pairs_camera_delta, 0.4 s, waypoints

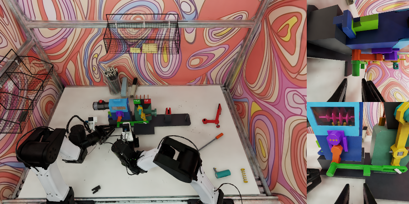R -130 151 912, -10 -60 79, 99 -7 7, 21. L -219 143 938, 74 -35 57, 27 -63 -73, 22. Camera 880, 0 -64 -77

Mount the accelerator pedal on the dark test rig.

R: position x=+17 y=+2 z=+10 rotation rx=-0.6 ry=+3.3 rz=+2.2 | L: position x=+1 y=+3 z=-5 rotation rx=-0.2 ry=+0.5 rz=+0.6 grip=-1
